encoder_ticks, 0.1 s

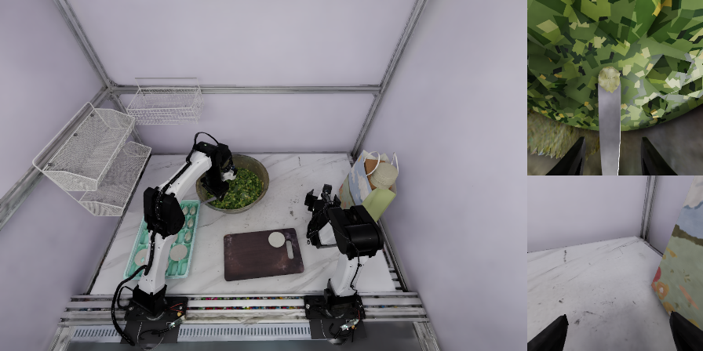R joints 6 105 24 68 25 4, 412 -328 83, 92 -33 -19, -33 -94 2, 93. L joints -24 133 130 -92 -1 17, 393 130 109, -6 5 -100, -66 -75 0, 46. Camera -131 -60 876, 64 -1 -77, -1 -100 0
2113,3242,2326,2826,2336,2093,93,1775,3556,3527,1005,2031,2244,46

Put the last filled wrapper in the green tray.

2113,3242,2326,2826,2336,2093,93,1771,3474,3475,1053,2051,2239,46
